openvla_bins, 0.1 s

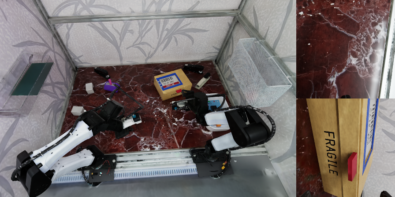R 222 -15 959, -30 -47 83, -14 -84 -53, 70. L -88 162 791, 56 34 75, 26 79 -55, 0. Camera 872, -2 -57 -82

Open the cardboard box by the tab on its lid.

128 127 127 128 128 128 189 128 128 128 128 128 128 0
